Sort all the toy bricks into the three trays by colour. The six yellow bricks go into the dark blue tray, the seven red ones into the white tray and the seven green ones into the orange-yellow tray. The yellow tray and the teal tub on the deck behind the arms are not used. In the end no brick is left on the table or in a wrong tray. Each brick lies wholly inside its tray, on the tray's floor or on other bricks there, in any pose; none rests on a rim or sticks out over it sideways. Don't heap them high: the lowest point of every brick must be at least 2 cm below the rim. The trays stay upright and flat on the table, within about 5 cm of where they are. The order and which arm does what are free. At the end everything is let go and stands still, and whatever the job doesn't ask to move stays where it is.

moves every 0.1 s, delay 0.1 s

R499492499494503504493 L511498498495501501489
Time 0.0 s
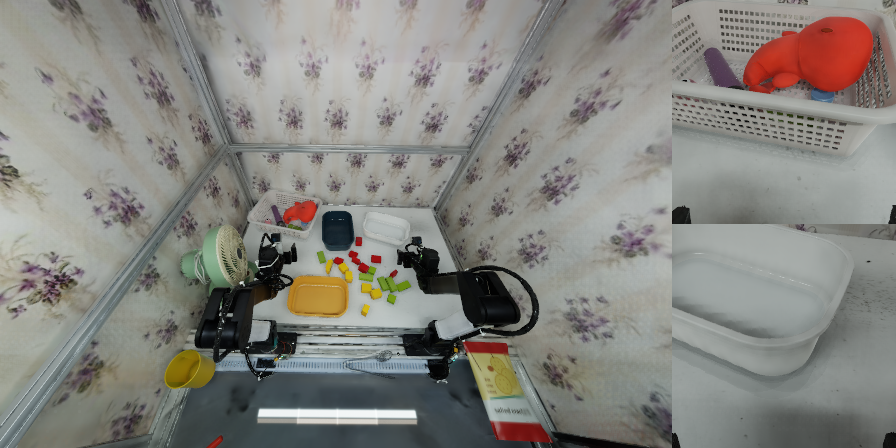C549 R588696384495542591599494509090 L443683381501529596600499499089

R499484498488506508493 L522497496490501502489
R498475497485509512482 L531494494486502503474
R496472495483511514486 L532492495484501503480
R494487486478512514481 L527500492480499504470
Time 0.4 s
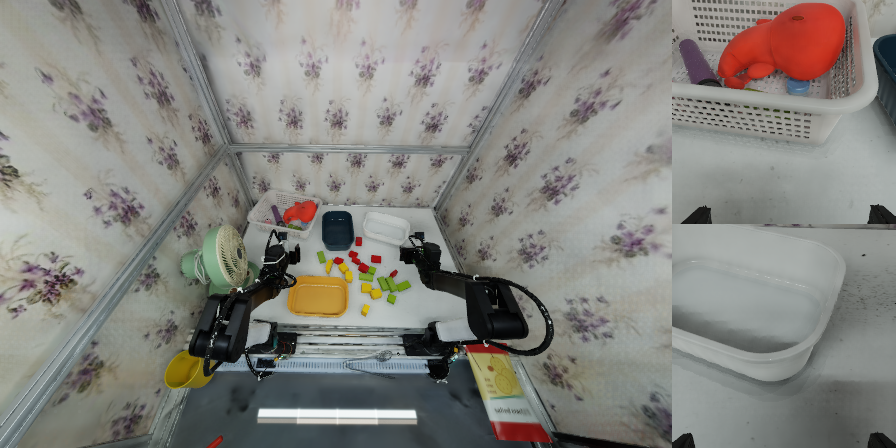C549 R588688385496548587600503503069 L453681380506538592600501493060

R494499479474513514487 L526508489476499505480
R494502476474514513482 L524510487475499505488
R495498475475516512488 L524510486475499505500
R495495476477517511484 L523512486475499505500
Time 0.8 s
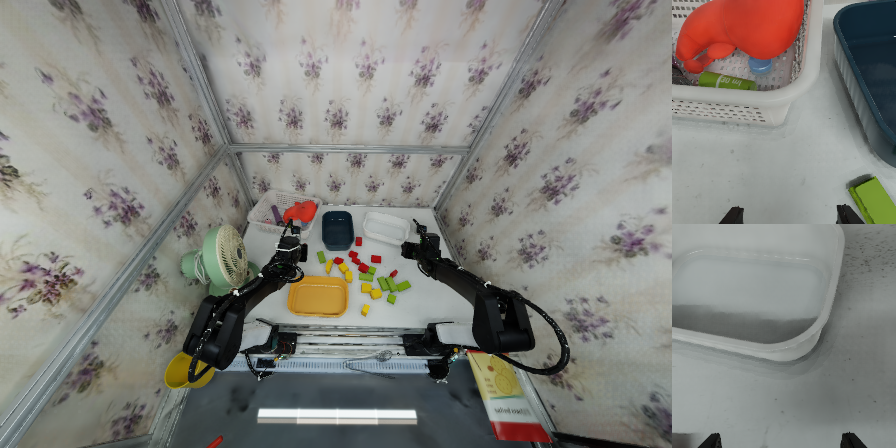C549 R584686381497569573598517487043 L466680378508557581599503488040

R495493476478518510489 L523514484474500506500
R495495475479519509489 L523512484474501506500
R495498474478519509494 L524509484475501505500
R495503473477520508500 L524508484475502505500
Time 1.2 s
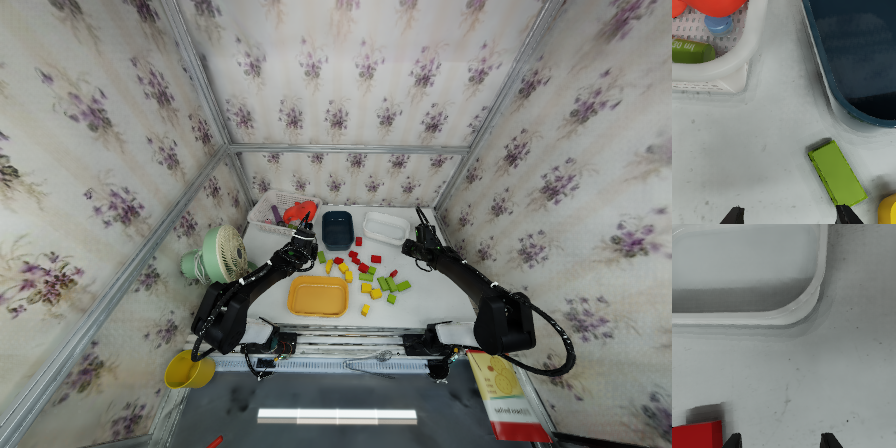C549 R582683376499579562593523471030 L475682376508573568599505484040

R495503473477520507500 L525508482475503505500
R495502473478521505500 L526508481475503504500
R495500473479521504500 L528507480475504503500
R495499473479522503500 L529507479476504503500
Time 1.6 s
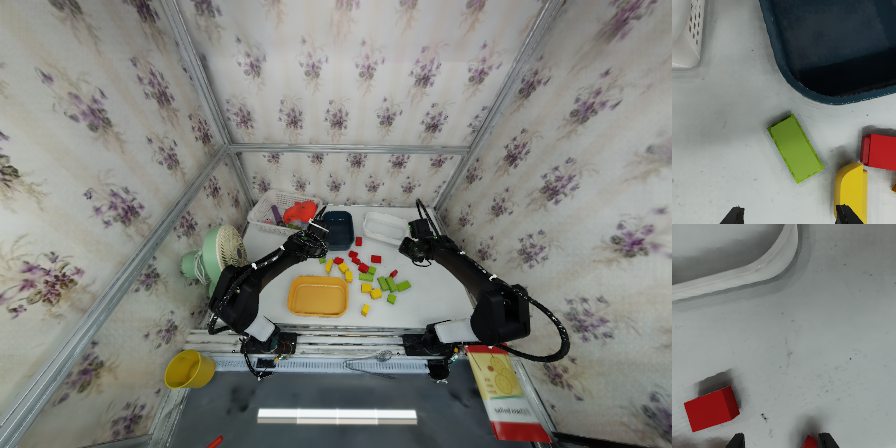C549 R578683371502590544584523451030 L485682374508586551597505478040

R496499472479522502500 L528506479476504502500
R499499477484517500500 L518506481482503502500
R499499476484517499500 L513505482484502502500
R498497474484518499500 L510504483486502502500
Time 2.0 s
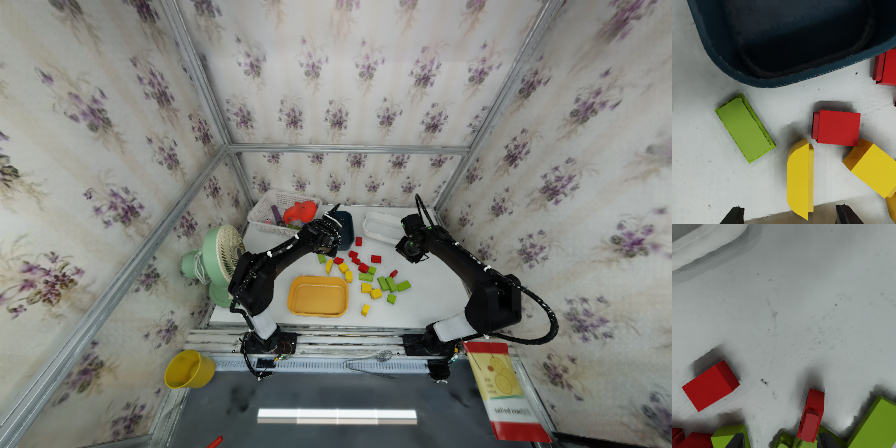C549 R576682365504596529573517434030 L494683371509593536596502473040

R498496480487514498500 L509502488489501502500
R498496480488513498500 L508503490491501501500
R499497479488513497500 L505504490492501501500
R498497481488512497500 L504504492492500501500
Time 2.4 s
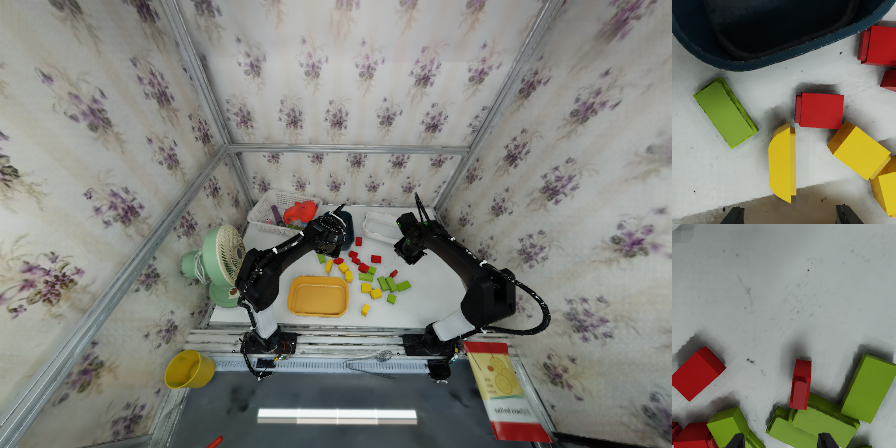C549 R573682361507598517563509423030 L497684369509595529596500471040

R499497485491509498500 L503502494494500501500
R502501488492507498500 L502504495495500501500
R503503490493505498500 L501505496496500501500
R502505492494504498500 L501506497496500501500
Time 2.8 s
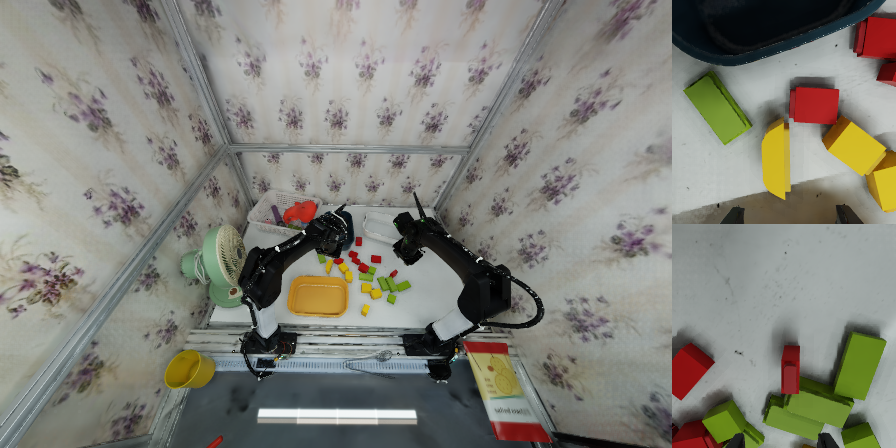C549 R573682359509599511558504418030 L497685369508596527596500471040

R502506494495503499500 L501508497497500501500
R502506495496502499500 L501508498497500501500
R502505495496501499500 L501506498
R502505494496501499500 L500507497497500501500
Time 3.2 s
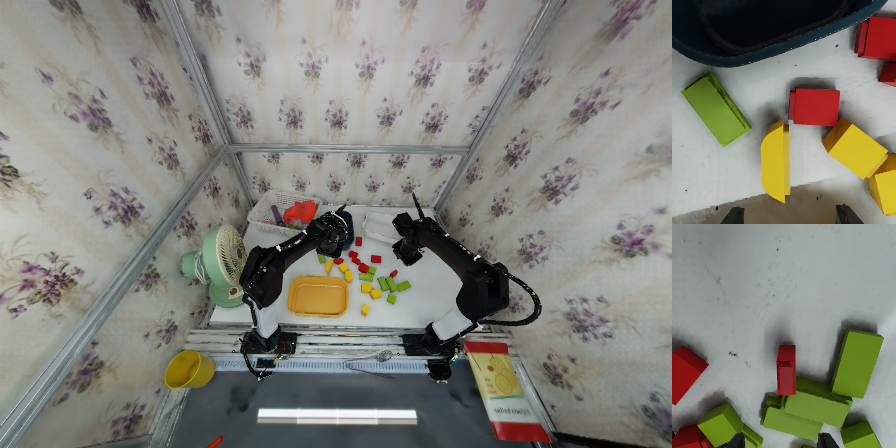C549 R573683359509599510557503418030 L498686369508596527596500471040

R502505493496501498500 L499506496497500501500
R502504493496501498500 L499505496497500501500
R502504493496501498500 L499506496497500502500
R503504494496501498500 L499506496497500502500
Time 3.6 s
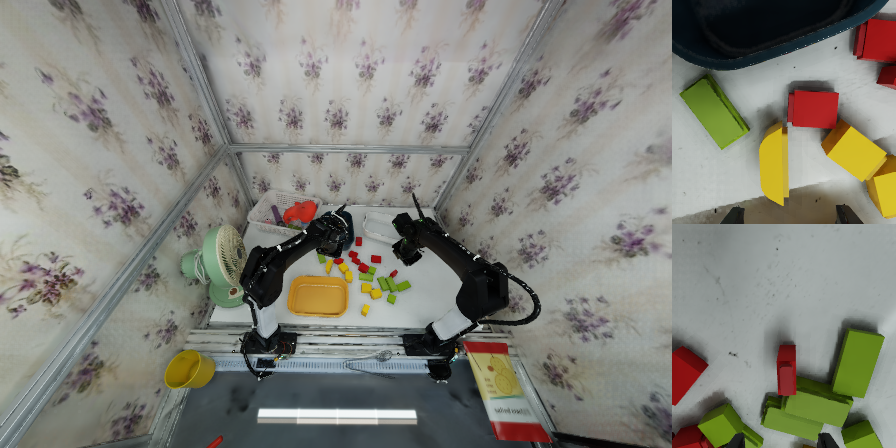C549 R573683359509599510556503417030 L498686370509596527596499471040

R503504495497500498500 L499505496497500502500
R503502495 L499503496
R502501495 L499501497
R502500497
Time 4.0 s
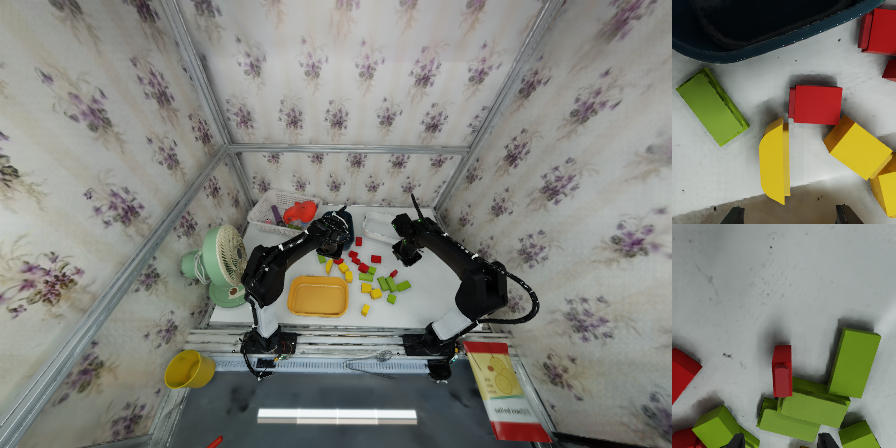C549 R573684358509599508556501417030 L498687369507597524596500471040

R501500498
hold
hold
L501498501
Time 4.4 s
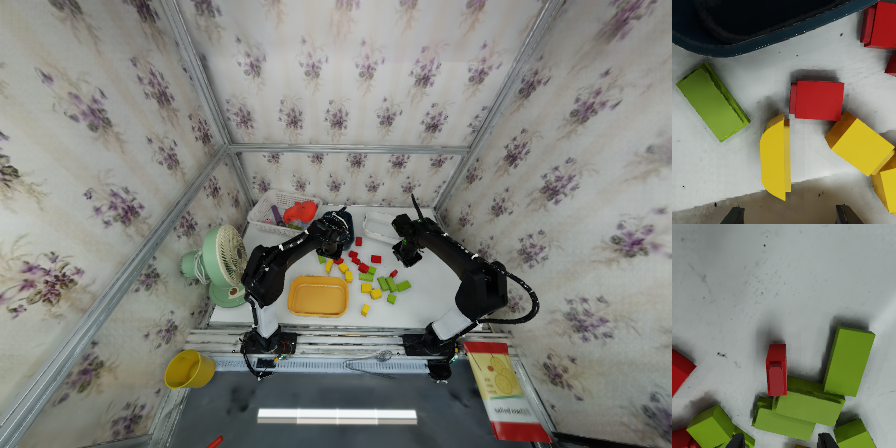C549 R573684358510599507556500417030 L497687368507597523596501471040

L501498501
L501498501
L501498501
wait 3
R491509499 L494506493
R482518498500499501500 L488512485500499499500
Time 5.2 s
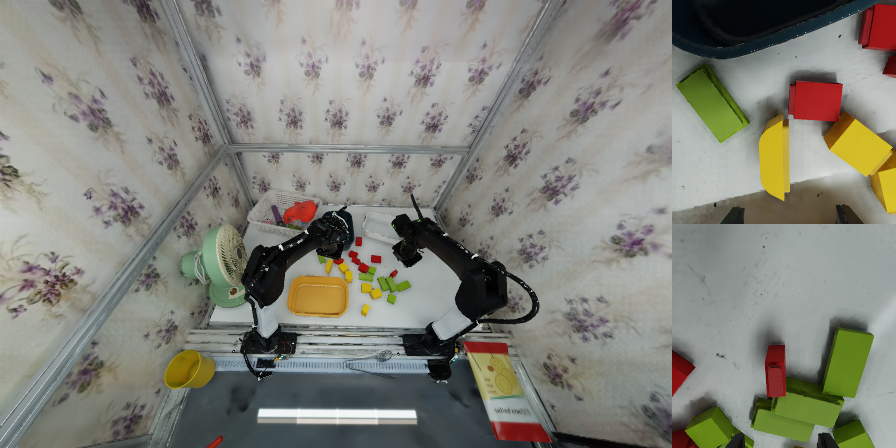C549 R572686357511599506556499417030 L497689368506597523596501471040

R483529500 L486523485
R488537505501499501500 L489526490500499499500
R495534509 L497524502503499497500
R496527512503500502500 L501525508503499497500
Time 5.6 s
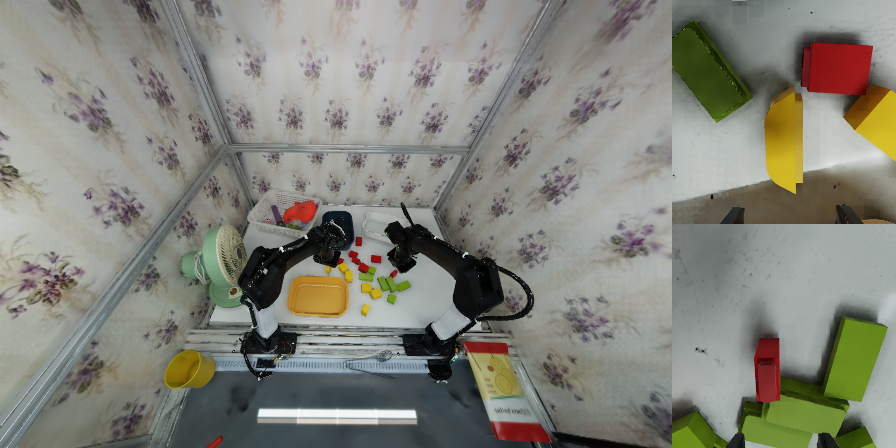C549 R570696355512599503558495418030 L494697363505598520596501471040

R496517513505500503500 L501523509503499498500
R496511512505500503500 L500521508
R498507510503500502500 L498519505
R498503508502500502500 L497515504
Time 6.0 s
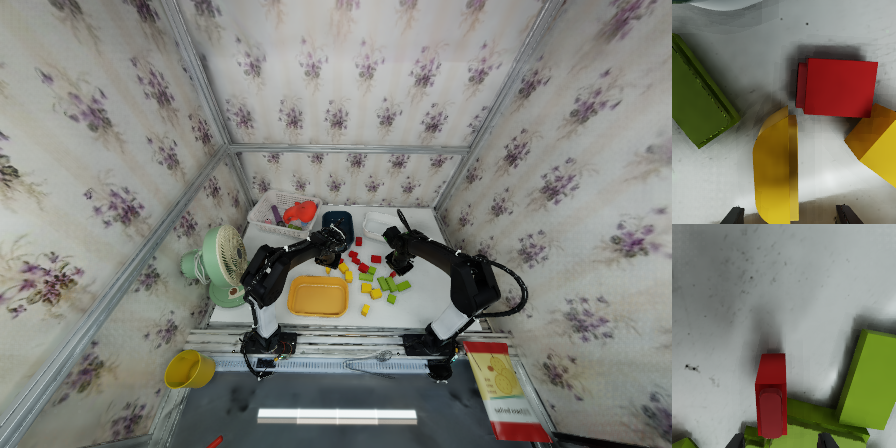C549 R569700356511599506558498418030 L496702365507597522596500471040

R499502507 L496511502
R499501506 L495509501
R499508505 L494508499
R500514506 L493508498
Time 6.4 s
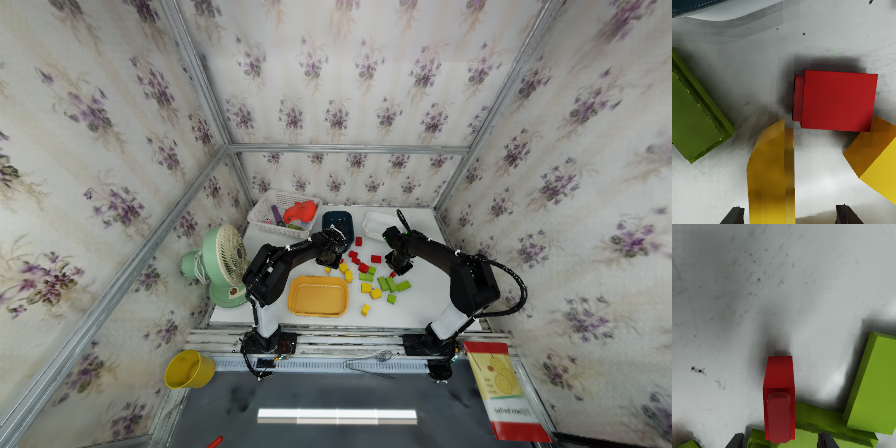C549 R569701357511599507558499418030 L496703366508597524596499471040

R500515505 L493508498
R500512504 L493512499
R500508505 L494513500
R500506505 L497513502
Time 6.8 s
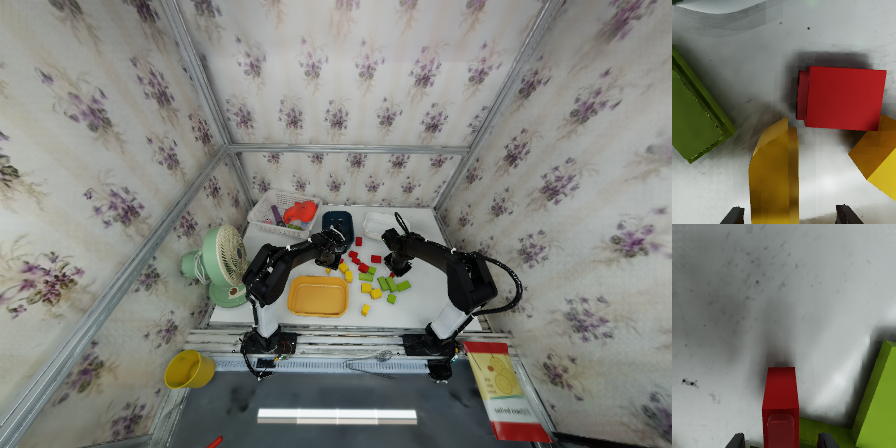C549 R569704357511599506558499418030 L495705366507597523596500471040

R501506504 L499512503
R501505504 L499509503
R502506503 L499508503
R501507503 L499509503
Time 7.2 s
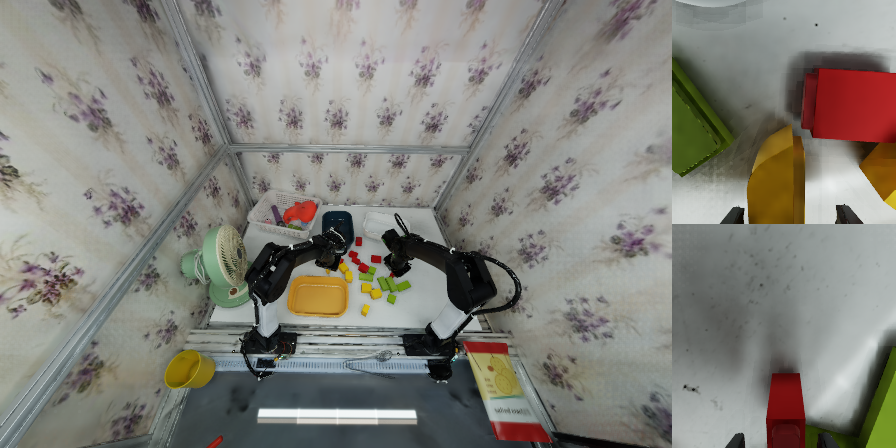C549 R569706358511599507558500418030 L495708366507597522596500472040

R501506502 L498508503
R501504502 L498506501
R501502503 L497503501
R501502502 L498502500
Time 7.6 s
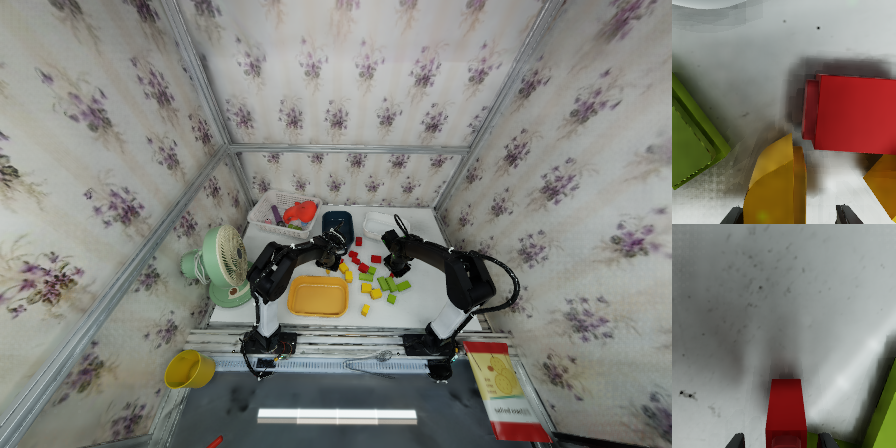C549 R569707358511599507558500418030 L496710367507597523596500472040

R501502501 L498502500
L497502500
L497501500
L498501500
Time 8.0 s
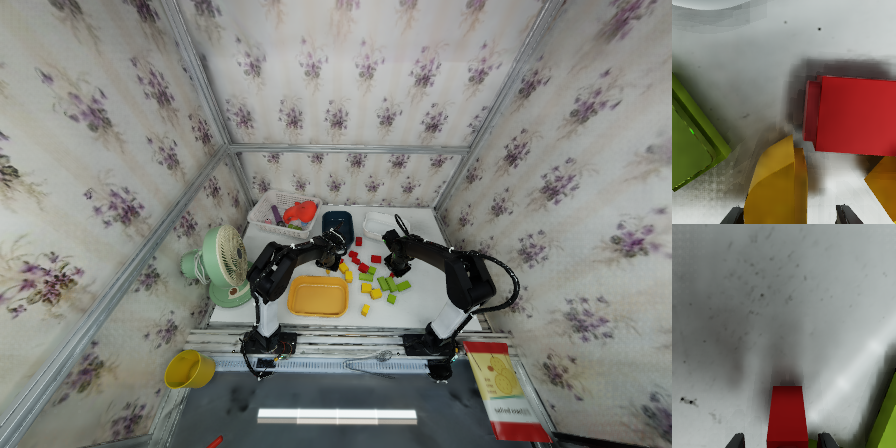C549 R570707358510599507558500419030 L495710367507597523596500472040

hold
hold
hold
R500498501501500500470 L500499500500500499461
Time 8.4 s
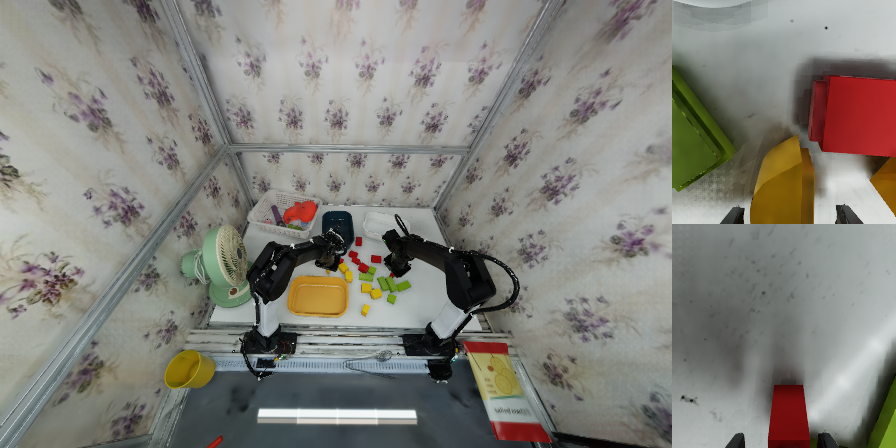C549 R569707358510599507558500419022 L495710367507597523596500472031

R500497501502500500470 L501497500501500499461
R500477502503499501486 L501476501502500498479
R500456503504498501486 L502454502503500498479
R502443513505495501486 L503434509504497497479
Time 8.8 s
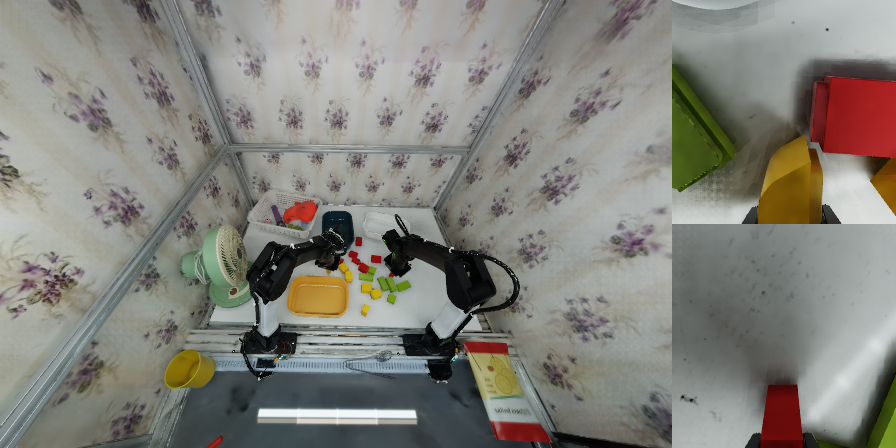C549 R570706358510599506559499419015 L494709366506598521596500472023

R503435524506491501490 L506417519506494496490
R508448529504489500490 L507425526506492496490
R510462527501488499490 L503443525502491498490
R510478528499487498490 L501466526499491501490
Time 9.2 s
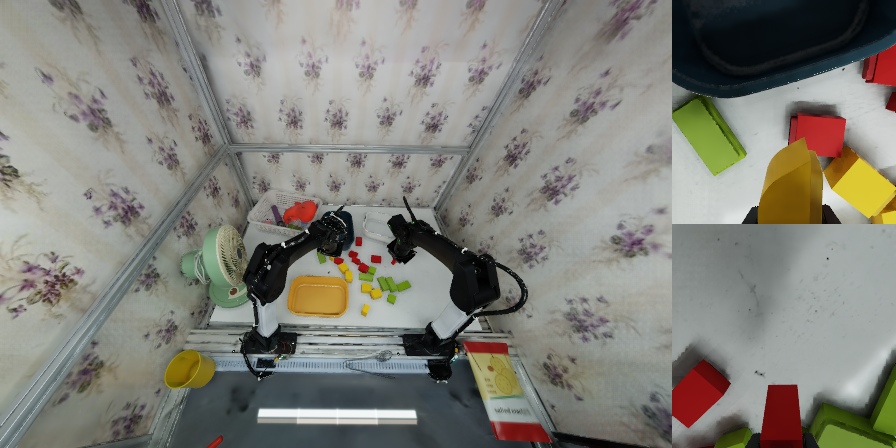C549 R571688369507599515564507424015 L499685376512595530597495476023

R508486530498486497490 L501484529497490502490
R507488533500485498490 L502495532497490502490
R507486536501485499490 L503495534498490502490
R507485538502485499490 L505492537500490501490
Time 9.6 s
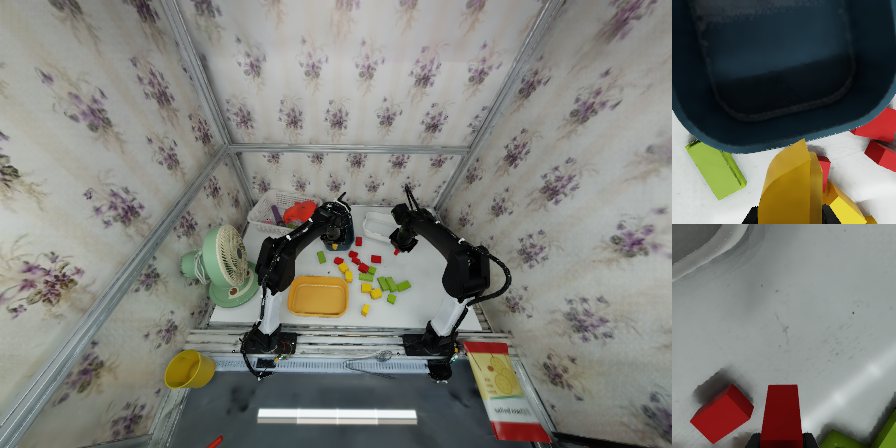C549 R575686381507599515574505433015 L503683389509595528599495485023

R506485539502485499490 L506491539501490501490
R506486538502485498490 L504500535501491501490
R505486537502485498490 L502509532501491501490
R506488537502485498490 L499523523499491502490
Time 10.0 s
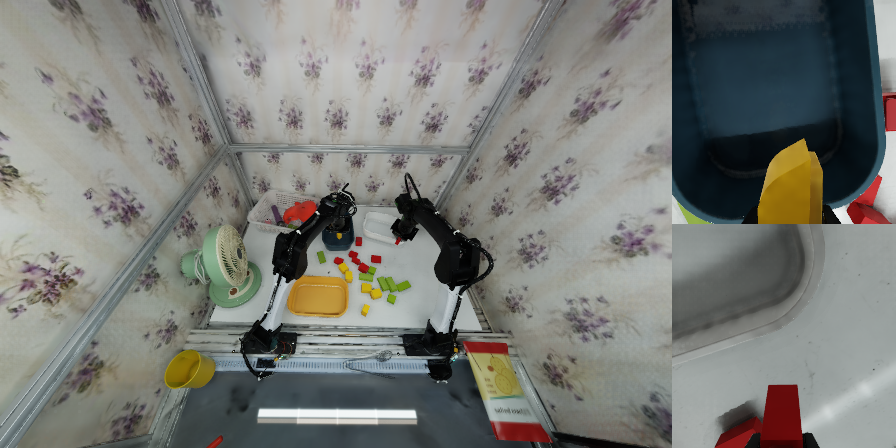C549 R577683393507598517581505442015 L506684401509595531599494491023

R506491537502486499490 L499530519499491502490
R506499535501486499490 L500535514500492501490
R506505534501486499490 L501534515502492500490
R504515528500487498490 L501535513503493500490
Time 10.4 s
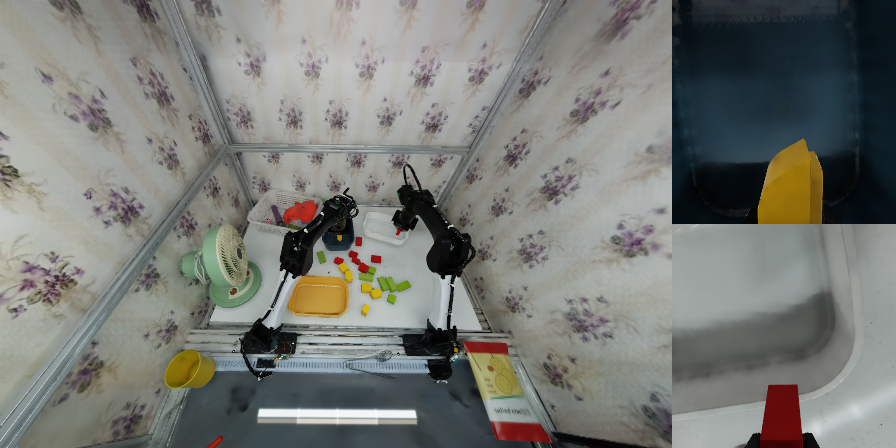C549 R580684406505598520588505452015 L507696404505596527600495497023

R503522524500488499490 L501537512503494500490
R501528519500489499490 L500533510502495501490
R499530520502490500490 L500525509503496501490
R498530520503492500490 L501513509503497500514
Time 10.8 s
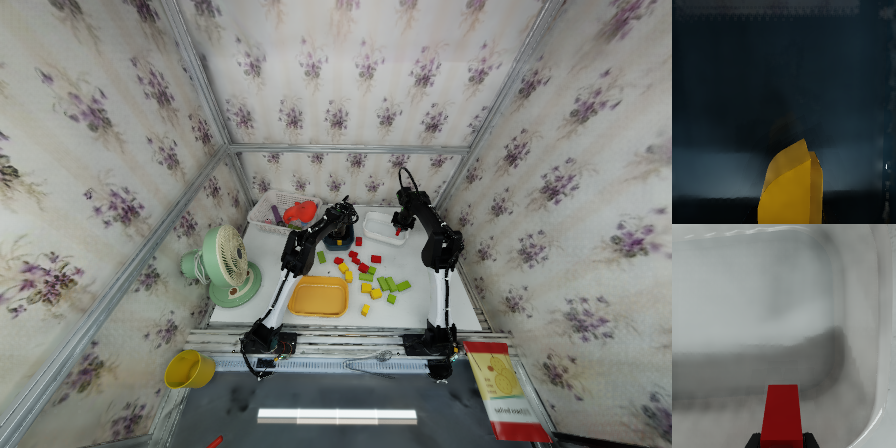C549 R582695411505598517593502462015 L507708405504596526600496500023

R497533516503493500490 L500507507503497500514
R497527513502496500490 L500487506504498500512
R498520510503497501490 L499472504504498500500
R498511510504499501490 L499458503505498499500
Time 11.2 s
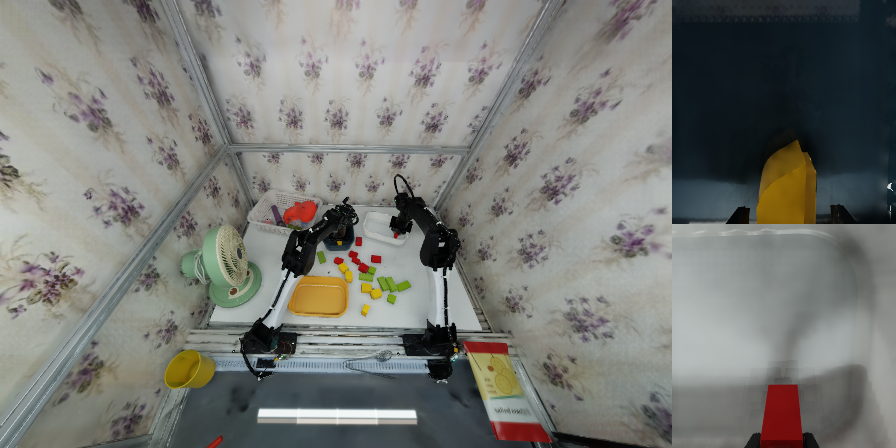C549 R582703412505599516594501466015 L507708405504596527600495500035

R498506508503499501490 L500455504506498499500
R498501509504500501514 L503450495504499499500
R498500508503500501513 L505445485502501500500
R498501507503500501511 L507444482501501500500
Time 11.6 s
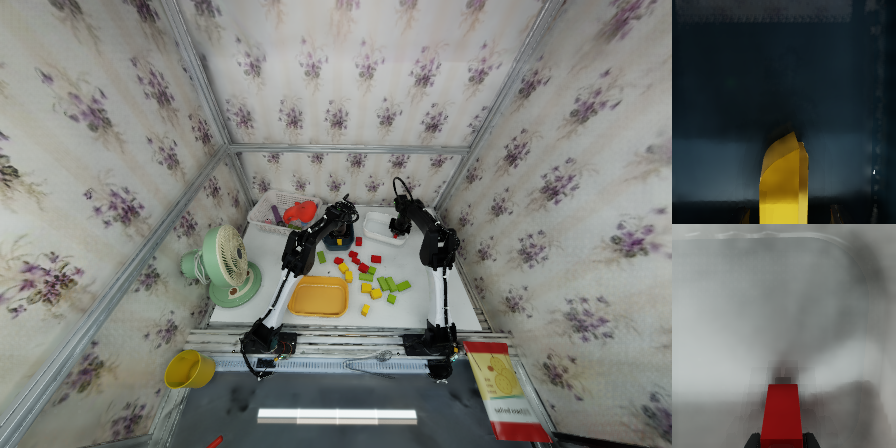C549 R582705413504598517594501467026 L507700405504596527600496500035

R498486505504500501500 L512449476501502500514
R498471504505500501500 L518457469501503499514
R498467503505500501500 L516466470500502499507
R498453502505500501500 L518472468499503500513
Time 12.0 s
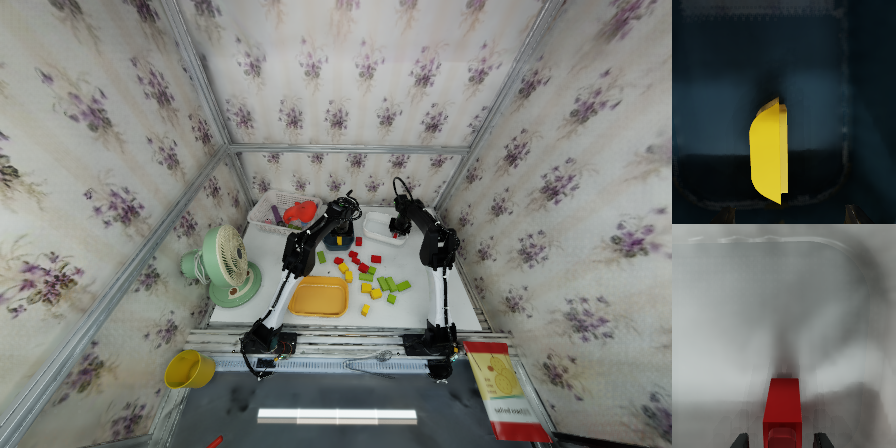C549 R582704413504599516594501467026 L511693399505597526600496497048

R498442500505500501500 L519477467498502500513
R498447499504500501500 L514480473498501500508
R498463497 L515481470497501499515
R498479494 L519482466496502499515
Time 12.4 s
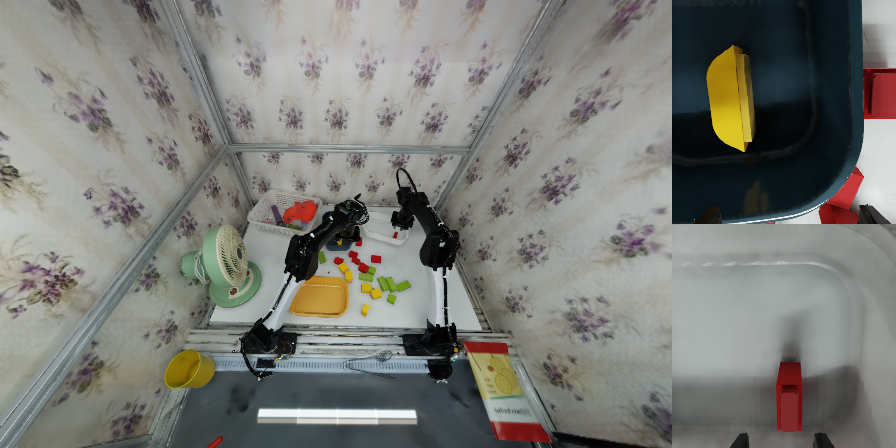C549 R582693414504598519594503467026 L517693391504598521600498494071

R497486495 L524483460495503500515
R497486499 L526484457494504500507
R497486502504500501500 L527485456494504500500
R497485503504500501500 L525487459494504499500
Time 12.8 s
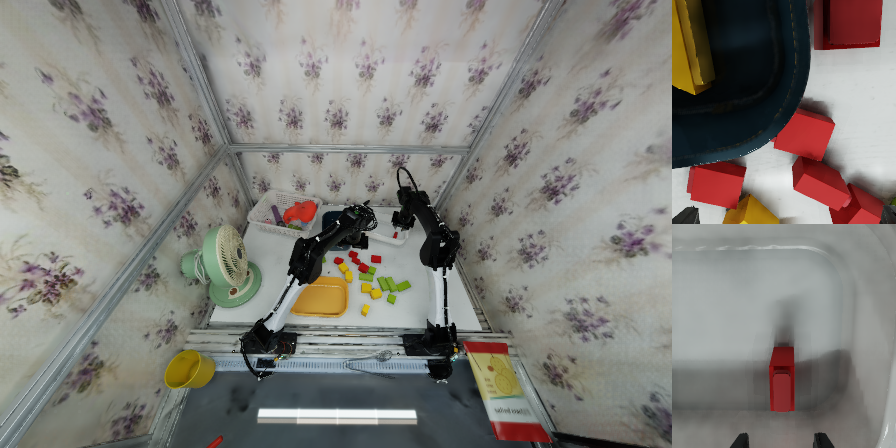C549 R582693412504598517594502467026 L525693378503599513599499487081

R497486503504500501500 L524492459494503500500
R498486503504500501500 L523495460493503500500
R499489502503500501500 L523499460493502501500
R500490502 L521502463493502501500
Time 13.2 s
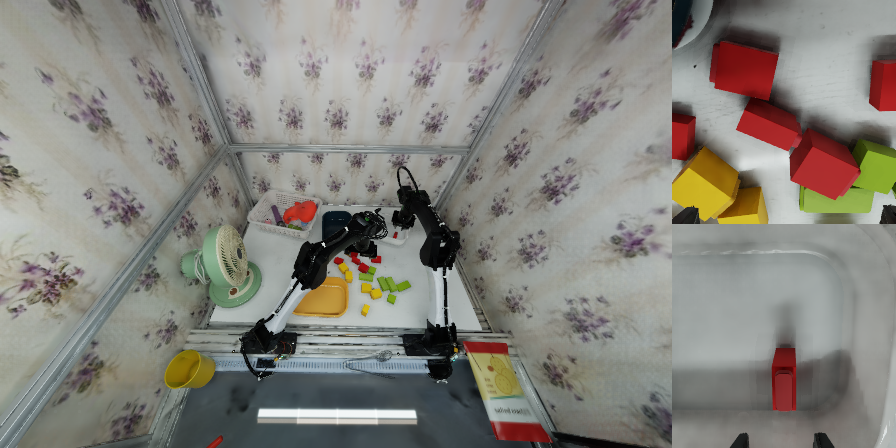C549 R582691413504598518594502467026 L531692368503600508599498483081

R499491501 L516505471494501501500
R500494501 L512507475495500501500
L511507478496500501500
L508507481497499501500
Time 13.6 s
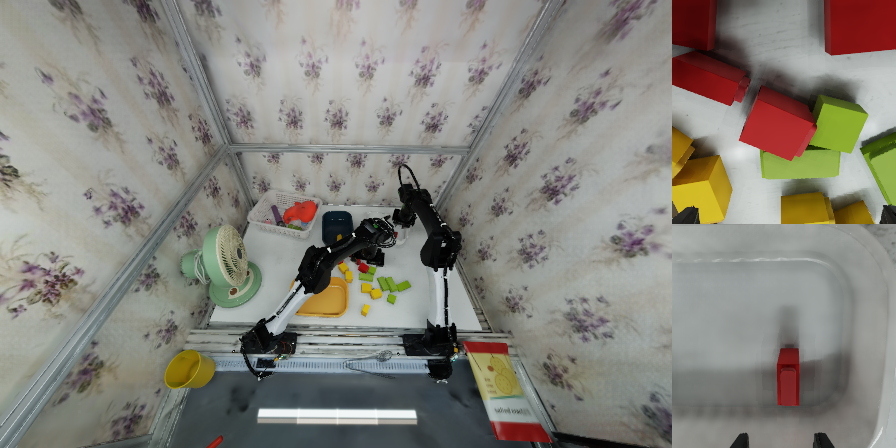C549 R582689413503598521594504467026 L537694360503600503598497480081

R500503499 L508507483497500502500
R500503499 L507507485496500502500
R500503499 L506505487497500502500
R500503499 L504506490497499502500
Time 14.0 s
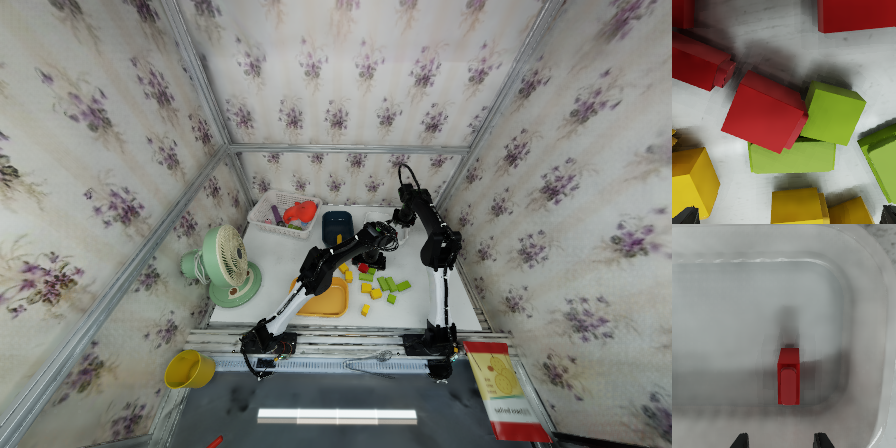C549 R582689413503598521594504467026 L538697357502600501598498480081

R500503499 L502505492498499502500
R500503499 L501505494
R500503499 L501507494
R500502499 L500509494
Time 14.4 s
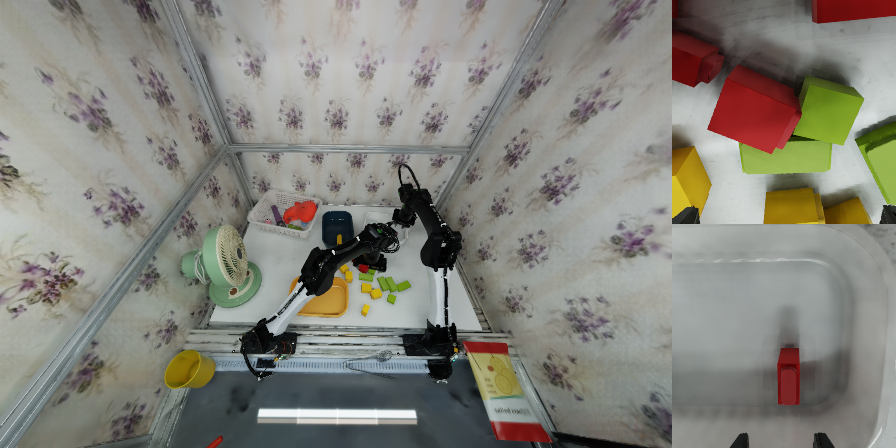C549 R582689413503598521594504467026 L538698357502600500598498480081

R500502499 L500508494
L501504495
L502500496
L502500495
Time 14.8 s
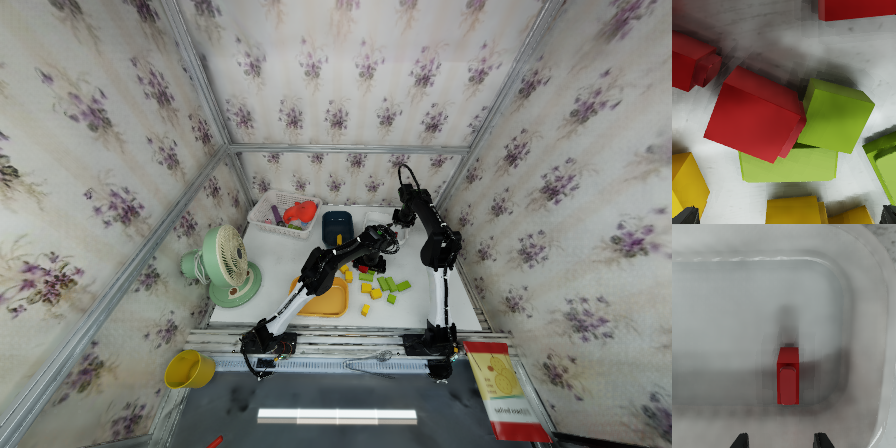C549 R582689413503598520594504467026 L538700357501600500598499480081

L501500494
L501500494
L500500495
L500500496
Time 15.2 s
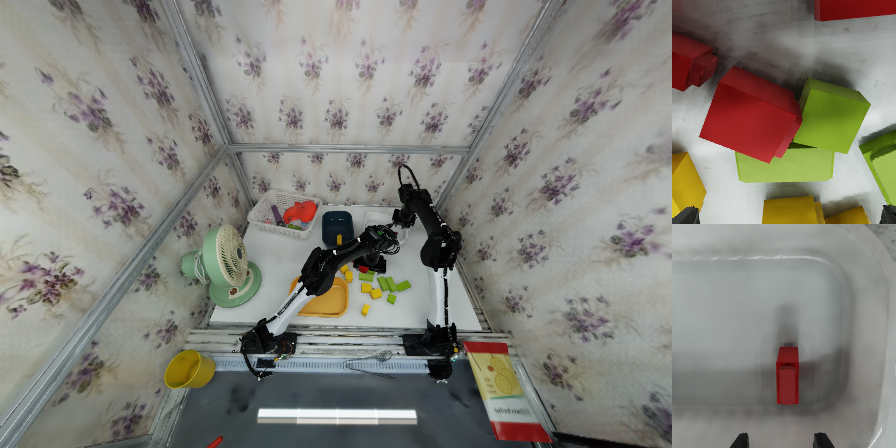C549 R582689413503598520594504467026 L539700356502600500598498480081

L499500497
L498499498
L498499499
hold
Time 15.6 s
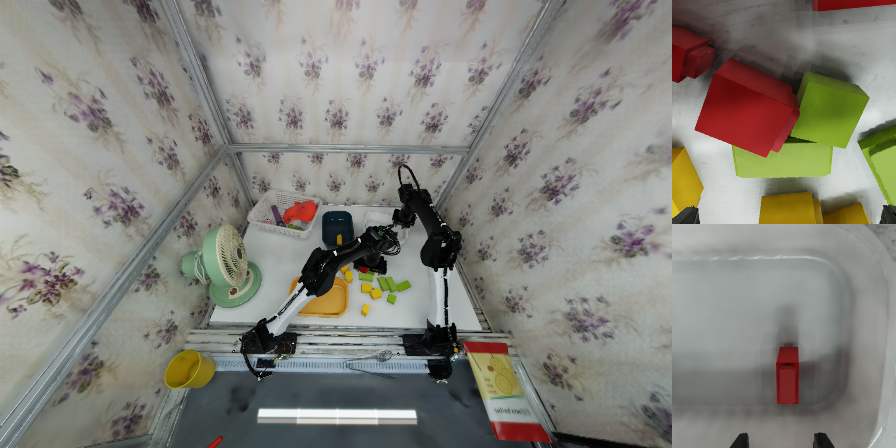C549 R582689413503598520594504467026 L538700355501600499598499481081

hold
hold
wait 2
L500510501
L500519501
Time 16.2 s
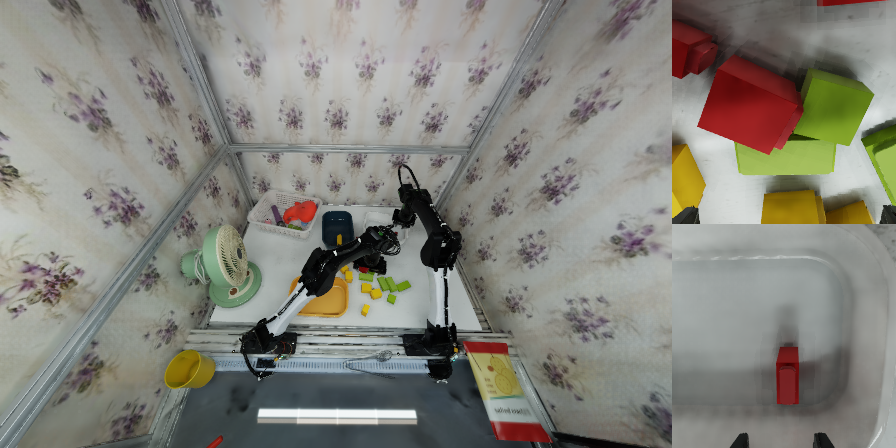C549 R582689413503598520594504467026 L538701355500600499598500481081

L500521501
L503516503
L507511505502500497500
L506511505502500497500
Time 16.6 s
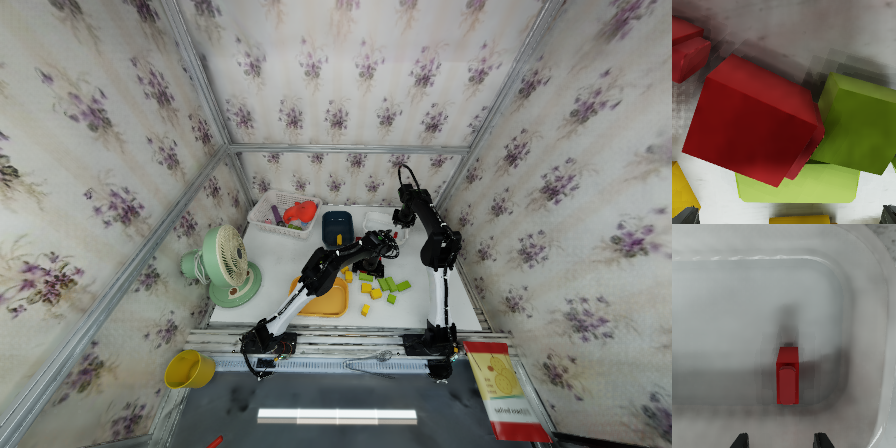C549 R582689413503598520594504467026 L537708354498600498598501481081

L505510504502500497500
L502513502
L503511502
L504508503
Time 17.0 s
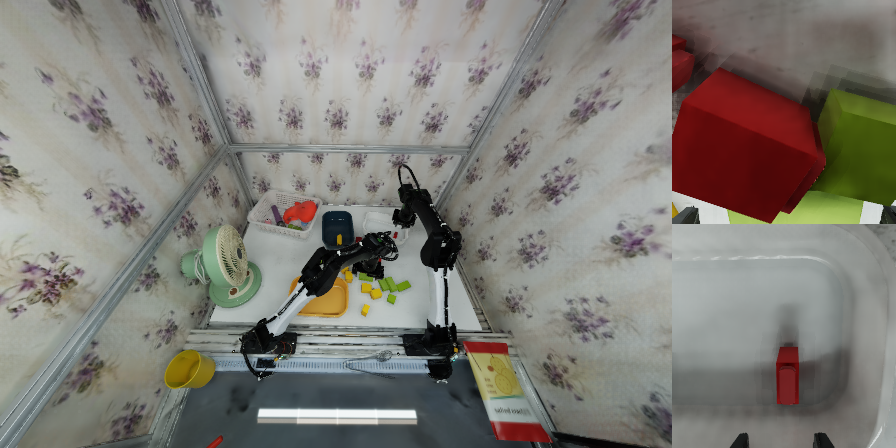C549 R582689413503598520594504467026 L537712354498600497598501481081

L504506504
L503508502
L502506502
L502504501
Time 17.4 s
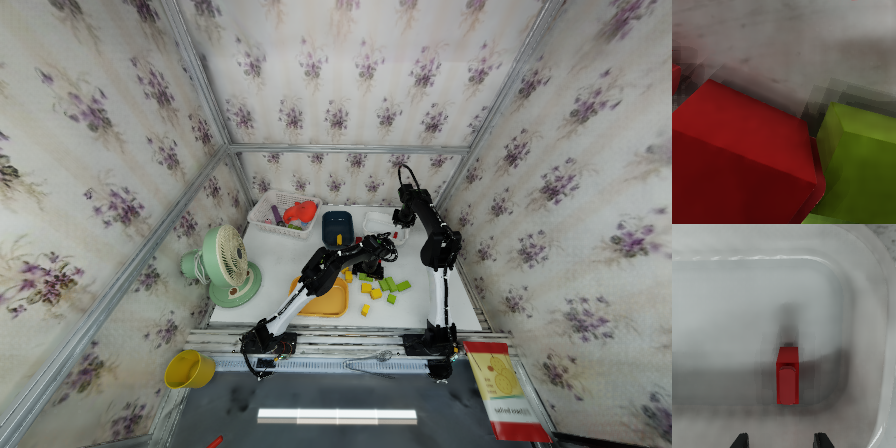C549 R582689413503598520594504467027 L538713355499600498598500481081

L502503502
L501502501
L502501501
L501502501
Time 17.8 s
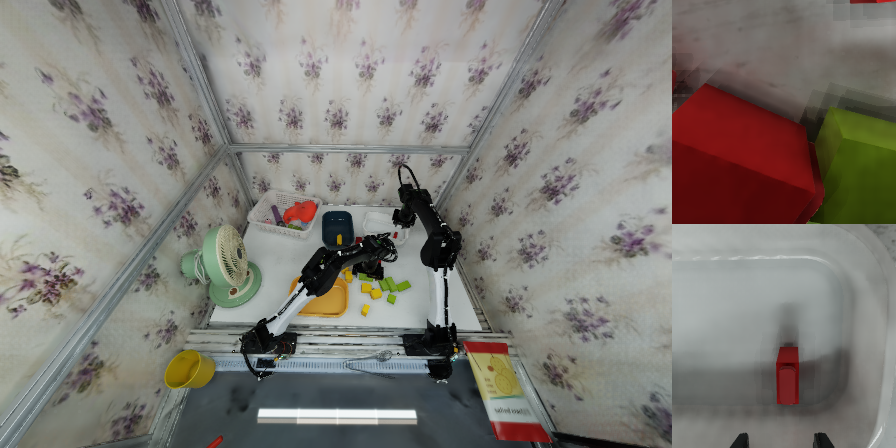C549 R582689413503598520594504467027 L538713355500600499598500481081

hold
hold
hold
L501499500500500500460
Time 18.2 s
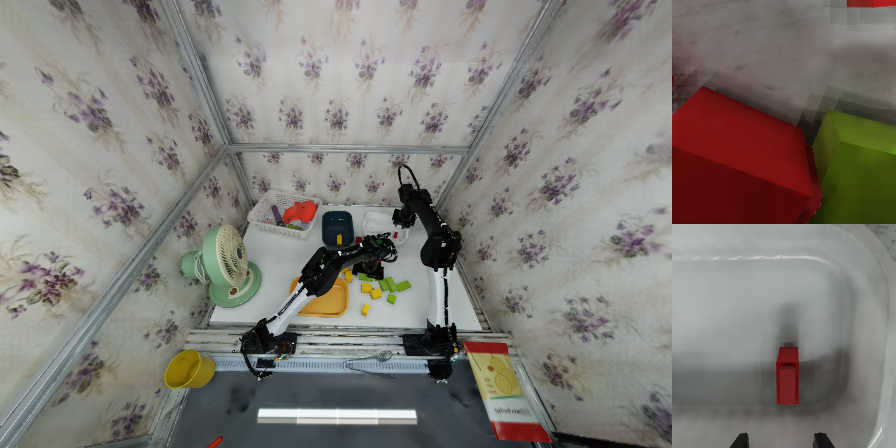C549 R582689413503598520594504467027 L538713355500600499598500481081

L501498500500500500460
L502477501501500498460
L502457501502500497460
L495439498503499496460
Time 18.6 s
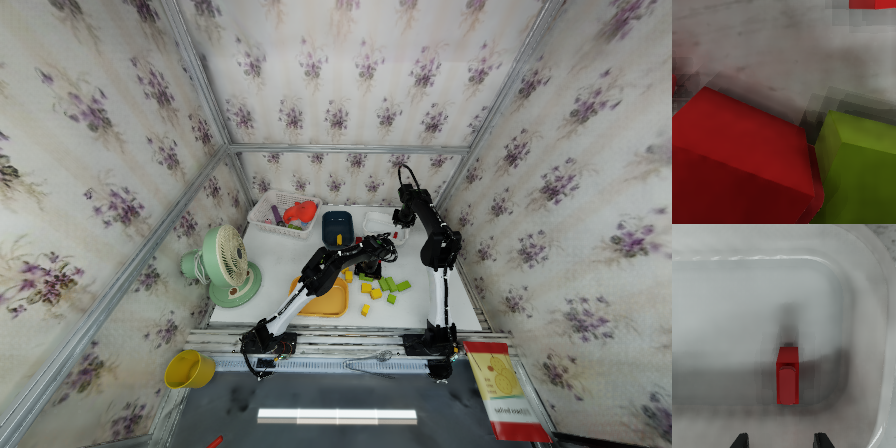C549 R582689413503598520594504467027 L538711355500600499598500481062

L488426495504498495460
L477430489504497496490
L470438486503497496490
L463456484502496497490
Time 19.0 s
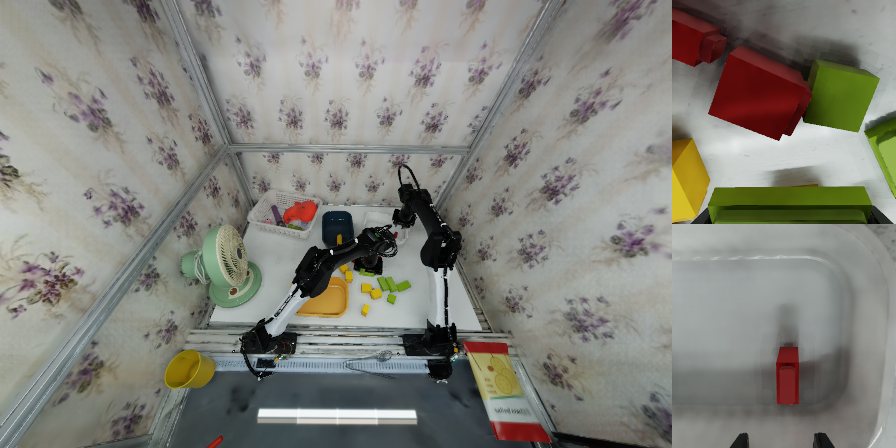C549 R582689413503598520594504467027 L533694351505600502598496481062

L461470486502496498490
L461478489503495497490
L464479491504495495490
L466481492505495494490
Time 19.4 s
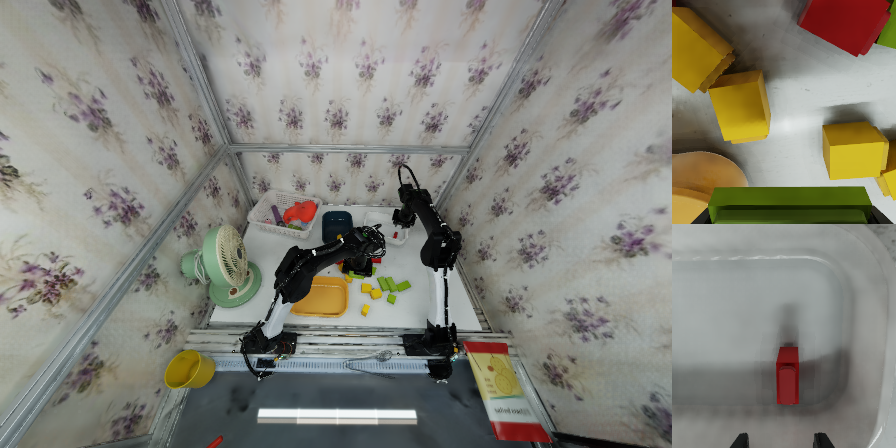C549 R582689413503598520594504467027 L521691346503600501599498485062

L467482493506496493490
L468486493506496493490
L468488493506496493490
L469494493506496493490
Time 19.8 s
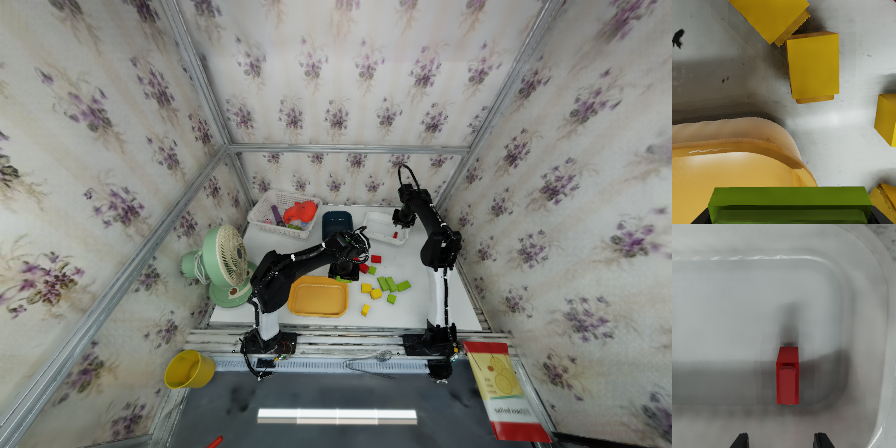C549 R582689413503598520594504467027 L506690340506600504599495489062

L470498493506497494490
L475507496505497495490
L481514499505498495490
L487522502504498495490
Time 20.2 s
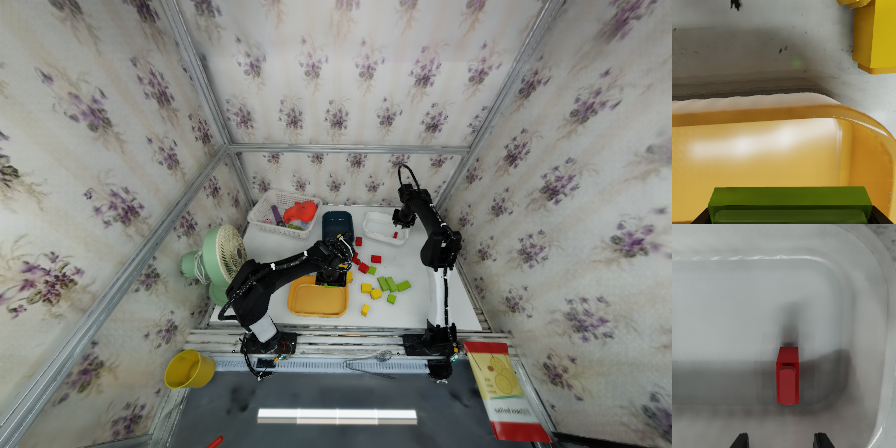C549 R582689413503598520594504467027 L496696336507600505600494493062

L492526504504499495490
L499526507505499495490
L504525510505499495490
L507519511505500495490
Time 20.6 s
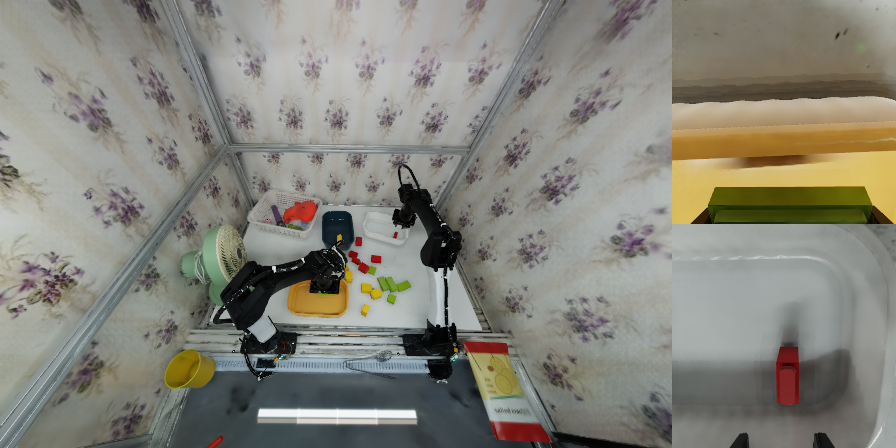C549 R582689413503598520594504467027 L493707334507600505600493494062

L507516511504500496490
L506510510503500497514
L505505509503500498514
L505478509504498497513
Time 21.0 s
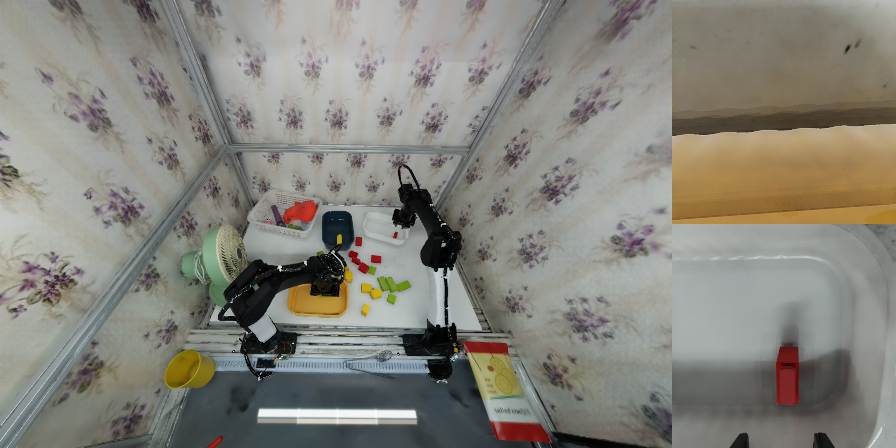C549 R582689413503598520594504467027 L494711335509599507599492494074

L504453508505497496500
L507437511505490498500
L510428515505483500500
L511441518504479503491
